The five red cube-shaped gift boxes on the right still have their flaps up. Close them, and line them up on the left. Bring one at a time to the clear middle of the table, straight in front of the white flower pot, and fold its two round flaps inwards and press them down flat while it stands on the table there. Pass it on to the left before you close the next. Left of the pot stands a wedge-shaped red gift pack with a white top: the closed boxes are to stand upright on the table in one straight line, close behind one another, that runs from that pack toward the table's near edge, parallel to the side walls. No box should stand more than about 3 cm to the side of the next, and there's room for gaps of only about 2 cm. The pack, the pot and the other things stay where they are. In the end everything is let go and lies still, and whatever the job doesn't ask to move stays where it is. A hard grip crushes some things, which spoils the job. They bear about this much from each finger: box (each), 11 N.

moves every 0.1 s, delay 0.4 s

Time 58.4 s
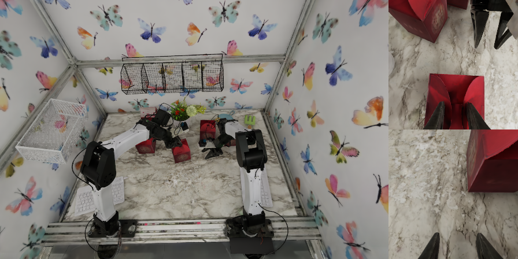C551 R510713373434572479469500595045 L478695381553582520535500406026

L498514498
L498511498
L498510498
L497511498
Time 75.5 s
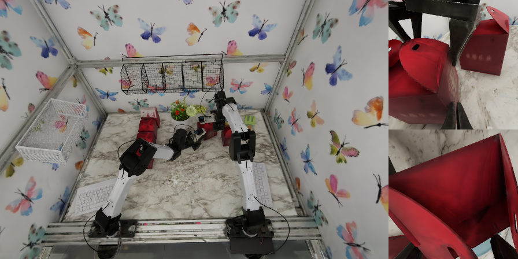C551 R527706421479595525489473596081 L512711404581526553548524415005

R498503498 L500490500
L500495500
R500497501
R500496501 L500504499
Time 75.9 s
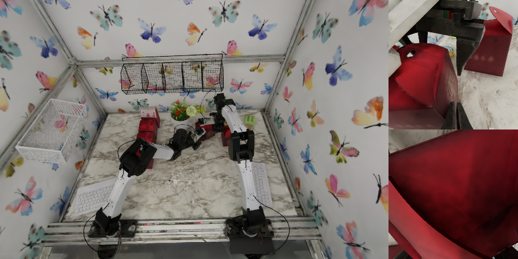C551 R525710420477595521488476596081 L512710405580525555549525417005

R500495502 L500504499
R499495502 L500503499
R500496502 L500503499
L500502500
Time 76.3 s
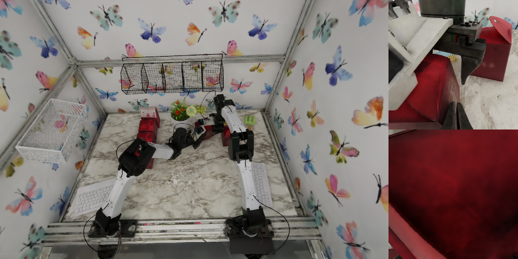C551 R525711420477595519488478597081 L512708405580524555550525417005

hold
hold
hold
R496503500501501504500 L496500493500500499520
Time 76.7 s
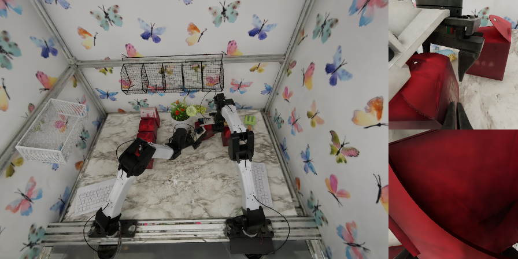C551 R525710420476595520488476596081 L512708404580524555549525417005

R493503501502502508500 L492498485500499499520
R489501502503502512500 L490496479500499499531
R487486508507504515500 L491486479502498497521
R482474514509500514500 L489477475504497496517
R477474514507495513500 L484476471504496495506
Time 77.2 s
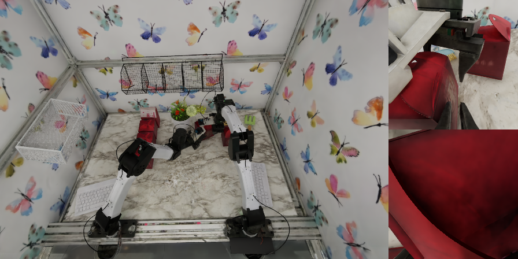C551 R525715418475596516488480597081 L511711402580526555549524417024

R476475513506492511500 L484479472503496496500
R473485504503491509500 L483479473503495496500
R472501490497491508500 L481480472502494497500
R469507481494490507500 L478481469501493497500
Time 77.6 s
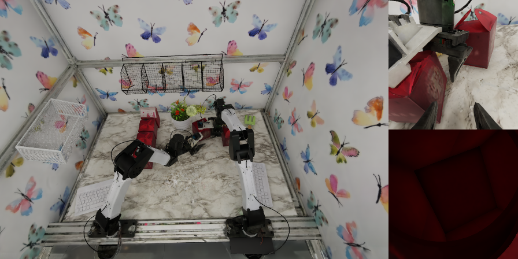C551 R520715419465592518491477597081 L506710392579527556551523417050

R473504485496492506500 L484482479501494497500
R474500485497492506500 L483483480501493498500
R475499484497492507500 L480484478499491499500
R474500480497490507500 L475486471497490500500
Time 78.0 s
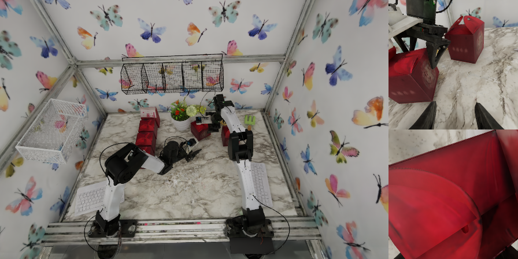C551 R513711420456588517486474595081 L500705380576526559555522419050

R478499483498492506500 L482487479498491500500
R475494480499490507500 L480489481495489502500
R473487480500489508500 L475495480491485505500
R474482481501489508500 L473499478489485507500
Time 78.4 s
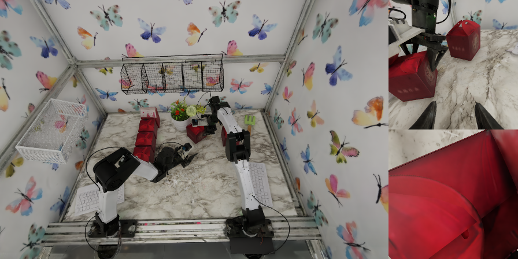C551 R507713416451587511481477595081 L494701371573525563560521423050

R469477477502485508500 L474498479487483509500
R467477470501482508500 L472503482483481511500
R465477463500478506500 L472508481479479514500
R465478459499476505500 L474508481477478515500
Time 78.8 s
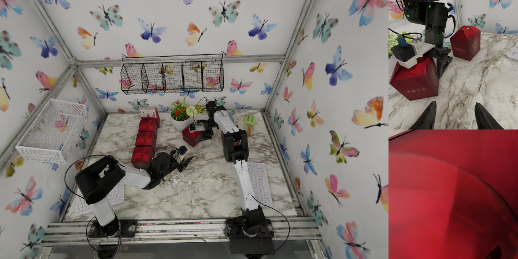C551 R501717410447585502473481594081 L489693363567527569567519428050

R466479458499475503500 L477506482477478514500
R468484457499475502500 L477506480476478515500
R472495454497477499500 L474508477476478515500
R476504450495479497500 L474506475476477514500
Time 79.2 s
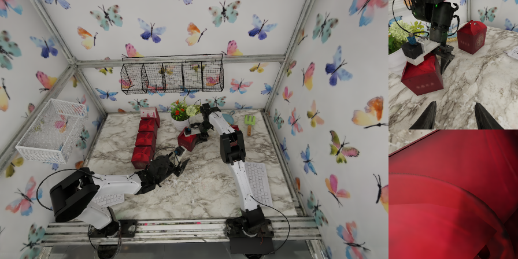C551 R490713401444582490454479586081 L485688356552543574578512438050

R481505454496485496500 L472504476476477513500
R486504457497490496500 L471502478476477512500
R492494466500495497500 L468503491477476510500
R492480479506499500500 L466506502477476510500
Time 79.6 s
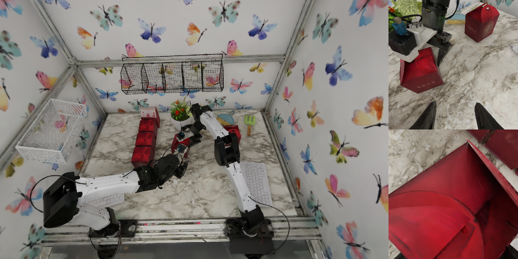C551 R480710390447582480437478575081 L483686350538559571585507449050

R501474501509501502500 L468509518481479509500
R510477517508502501500 L470509530485483508500
R518483526506502501500 L475509535488487506500
R519488522503502500500 L483509524491493505500
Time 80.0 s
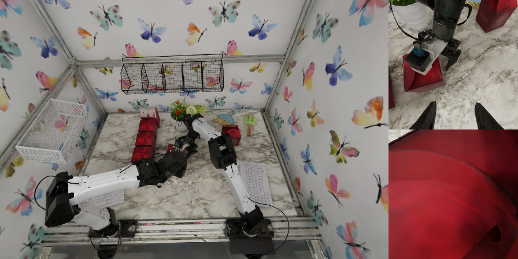C551 R477717376454583467430489570081 L480681346524573564594499466050

R532499513496504496500 L491508511493497504500
R540506504490505493500 L495507500494500505500
R543505501489505493500 L497507498495501505500
R538502501491505494500 L497506499496500505500
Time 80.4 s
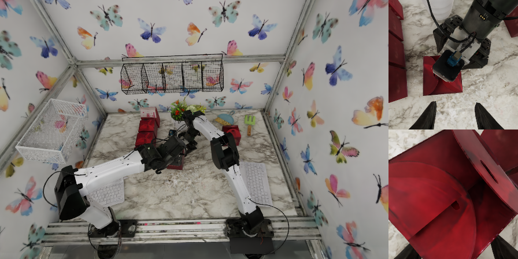C551 R478708382450583476432479570081 L472680358511580560599498484050

R533502497491504494500 L496507499496500504500
R527504494491504495500 L496507500497500504500
R523506492491503495500 L496505500497500504500
R522506492492503495500 L497503500498500503500
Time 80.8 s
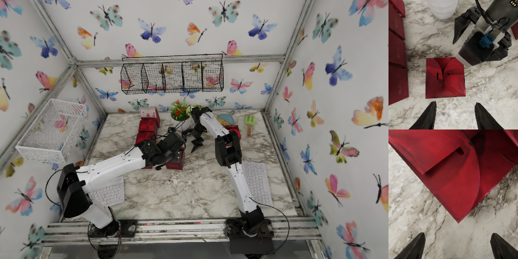C551 R490710385452583473436488576081 L472681358511581558599498484050

R520507492492503495500 L498501501
R518508491492503496500
R517507491492502496500
R517507491492503496500
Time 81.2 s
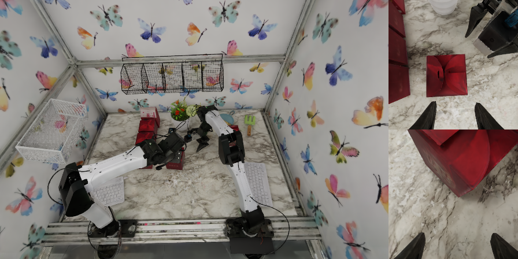C551 R495710386452583471439493579081 L472682358509583555599501484050

R517506492493503496500
R515506493494502496500
R512504493495501497500
R509502493496501497500
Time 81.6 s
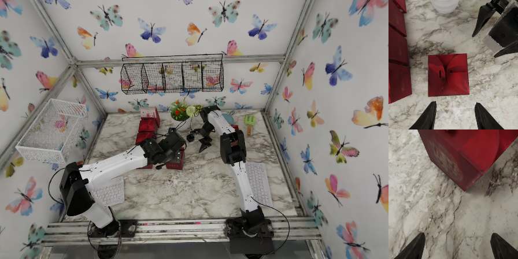C551 R498711385453582469441496581081 L471682358508583555599501484050

R507502493496501497500
R507502493496501497500
R507501494496500497500
R506500495497500498500
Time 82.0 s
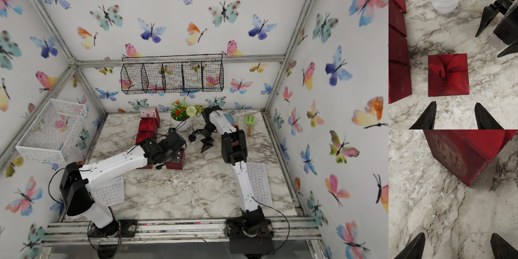C551 R500712385453582468442498581081 L471682358508583555599501483050

R505500496497500498500
R503500499
hold
hold
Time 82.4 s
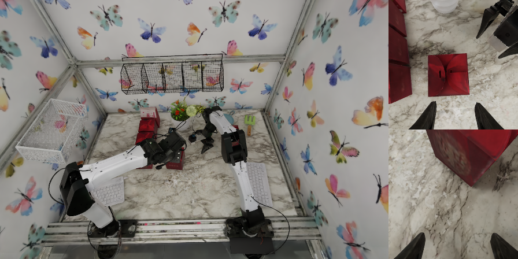C551 R502712383454582466442502582081 L471682358508583555599501483050

hold
hold
hold
hold
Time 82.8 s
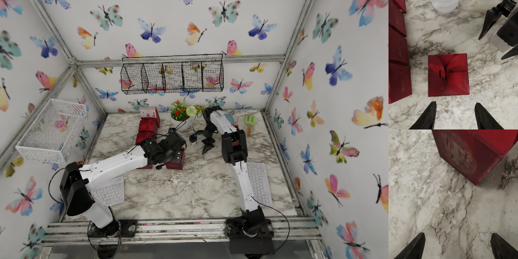C551 R502712383455582464442504582081 L471682358508583555599501483050

hold
hold
L498506510
L496511520
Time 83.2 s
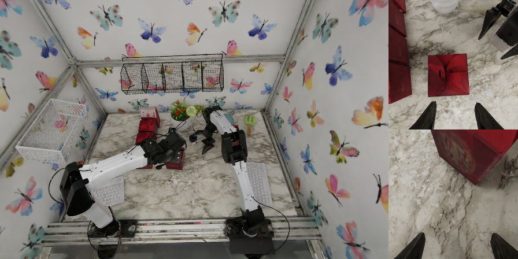C551 R502712383455582465442503582081 L471682358508583555599501483050

L494516529500500500493
L494517531500501500493
L498522523500502500488
L502525513500503500492
L504526506500503500500
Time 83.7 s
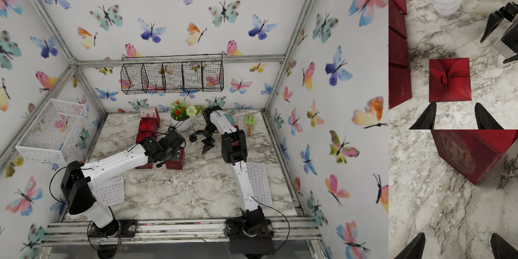C551 R502712383455582465442503582081 L470685363507583555599501485047

L503522501
L502518501500502500492
L500516500500501500492
L499516499
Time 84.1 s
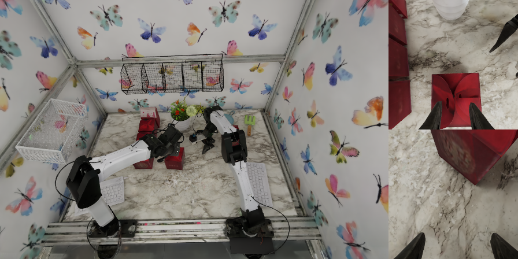C551 R502712383455582465442503582081 L469692370508583555599501485036

L498517498499500501492
L498516498499500501492
L498516497
L498516497
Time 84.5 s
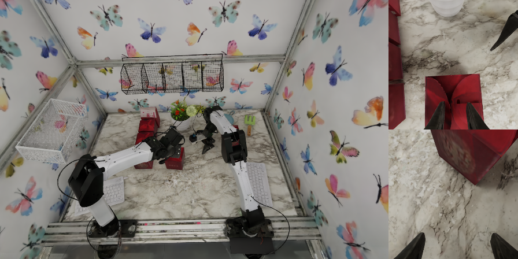C551 R502712383455582465442503582081 L470695370509582556599501484029

L498514497
L498511497
L498509497
L497508496
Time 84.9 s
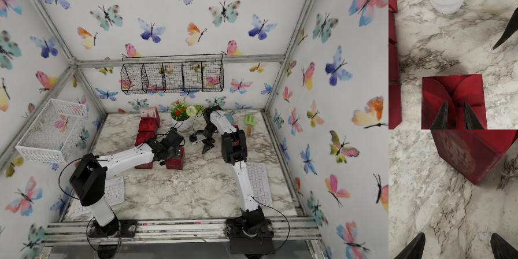C551 R502712383455582465442503582081 L470698370509582556599501484021

L497508496
L497507496
L499503498
L499502498
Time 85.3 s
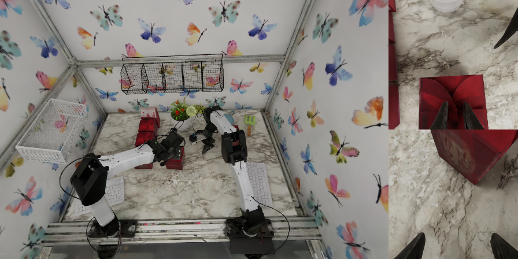C551 R502712383455582465442503582081 L470699370509582556599501484021

L499502498
L499502498
L499502498
L499502498
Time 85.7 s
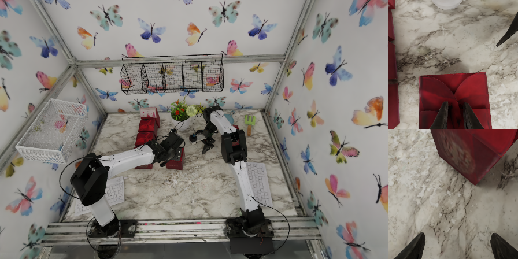C551 R502712383455582465442503582081 L470700370509582556599501484021

L498502498
L498502498
L498502498
L499502498
L494488500499501500507
L490474502499502501507
L487461504
L481451510500507499514
L478445517503510497514
L475444519504514496507
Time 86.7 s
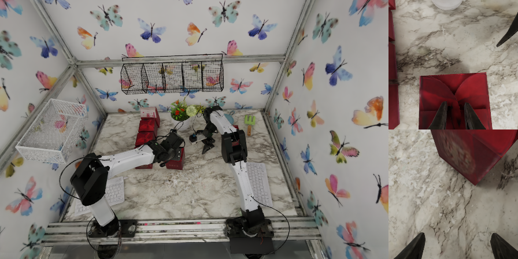C551 R502712383455582465442503582081 L469700370508583555599502484027

L485454515504512496500
R485500496501504501500 L487457514504516496510
R471501493502507502500 L485457515504519497510
R462499491502510503500 L480454518504520496505
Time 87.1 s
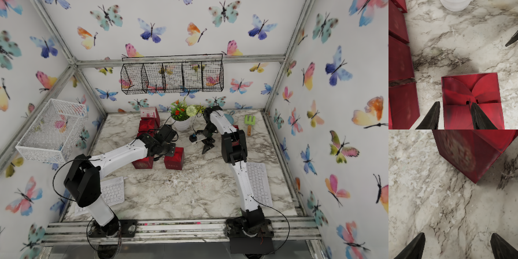C551 R502712383455582465442503582081 L458690374509586551598503478041

R451487492506512506500 L488457514506515496500
R447478494509515508500 L500464507507512496500
R459477498509514508500 L507472502506509496500
R463479499508513508500 L508474502506506496500
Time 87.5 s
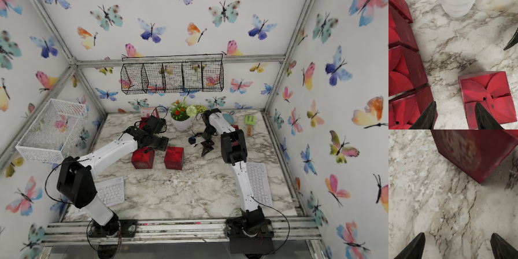C551 R499718379456582463445509583081 L452686377515587547595502468050

R466483497507513507500 L507473504507504496500
R469485490505512506500 L507473506508503495500
R469483488505510506500 L506475506507502496500
R470479483505514506500 L504482505505501497500
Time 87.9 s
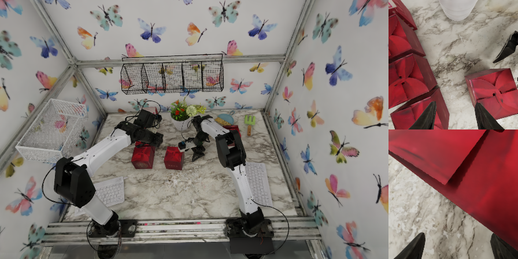C551 R486717374451582471453503588081 L449683378518588545592501461050

R474480478505518506500 L503491504503500498500
R475480472504520506500 L501499502
R472479474506520507500 L500502501
R474481484506517507500 L500502501
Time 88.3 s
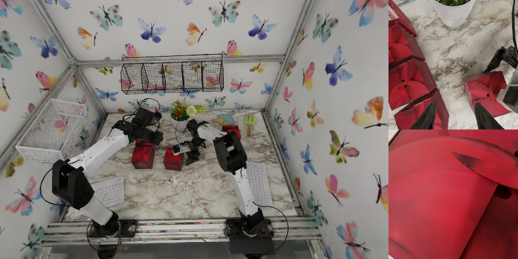C551 R480718368448582476462503592081 L451677379522584549591501458050

R474483485506518506500 L500502500
R473484484506520506500 L500502500
R476484483506519505500 L499503500
R473482481506521506500 L499503499
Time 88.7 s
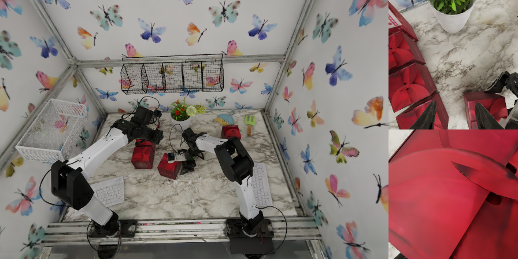C551 R474717353445581482475505597081 L451676380523584550591500458050

R471481483506525506500 L499503499
R477482490506523506500 L499503499
R475481491506525506500 L499503499
R474481491506528506500 L499503499
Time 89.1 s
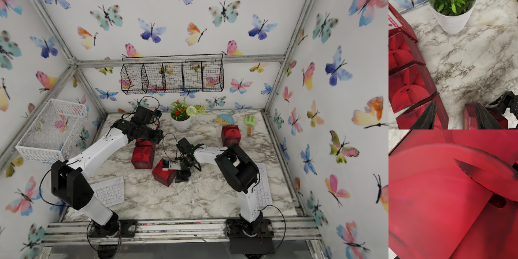C551 R469717343443582490489504599081 L451676380523583551591500458050

R471481488506532506500 L499502499
R468481485505533507500
R465480490505535507500
R465480495504536507500
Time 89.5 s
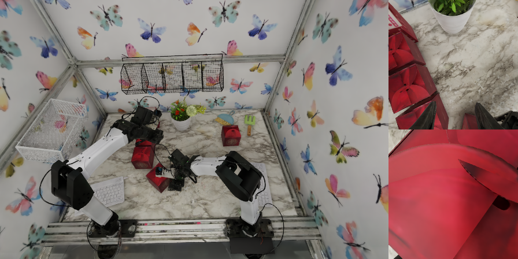C551 R462718333445584504511502599081 L451676380523583550591500458050

R457480503504536507500
R453484509503534506500
R465489512502529505500
R472491520502528503500
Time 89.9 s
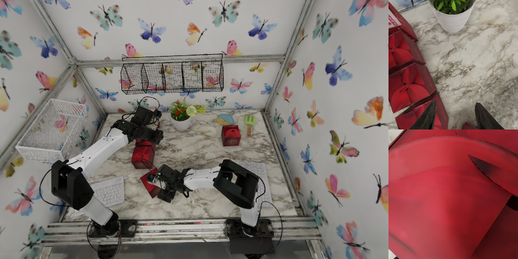C551 R454717324448584517532500595081 L451676380523584550591500458050

R476491524501527502500
R476491525502523503500
R482491523502519503500
R489493521501515502500
